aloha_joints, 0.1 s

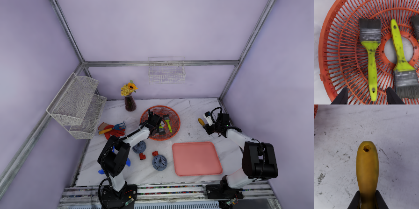R joints -4 92 52 -13 -19 -23, 397 -276 75, 59 28 -76, 42 -91 -1, 20. L joints -33 101 67 -27 -20 -31, 385 125 82, 58 5 -82, 6 -100 -1, 50. Camera -109 88 906, 66 -1 -75, -1 -100 0
[-0.568, 1.763, 1.168, -0.464, -0.358, -0.540, 0.54, -0.075, 1.603, 0.902, -0.229, -0.330, -0.393, 0.21]

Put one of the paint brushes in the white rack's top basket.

[-0.589, 1.806, 1.210, -0.432, -0.425, -0.577, 0.53, -0.075, 1.603, 0.902, -0.229, -0.330, -0.393, 0.00]
